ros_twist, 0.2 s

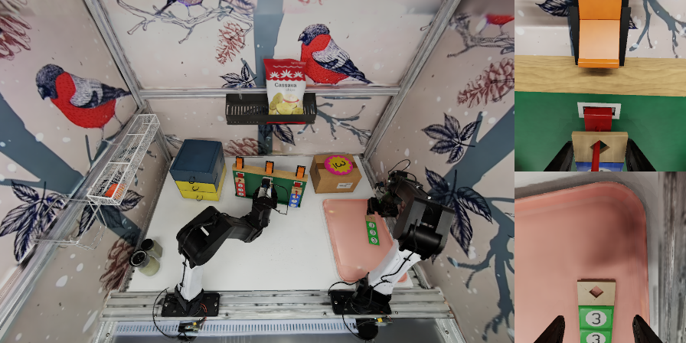R 334 -469 54, 8 -2 -100, -19 -98 0, 60. L 422 15 153, 97 -18 -13, -18 -98 1, 42. Camera -116 61 899, 64 0 -77, -1 -100 -1

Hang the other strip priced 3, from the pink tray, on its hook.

right_twist: {linear: {x: 0.022, y: 0.006, z: -0.031}, angular: {x: -0.04, y: -0.08, z: -0.04}}
right_gripper: {position: 0.060}
left_twist: {linear: {x: 0.000, y: 0.000, z: 0.000}, angular: {x: 0.00, y: 0.00, z: 0.00}}
left_gripper: {position: 0.036}
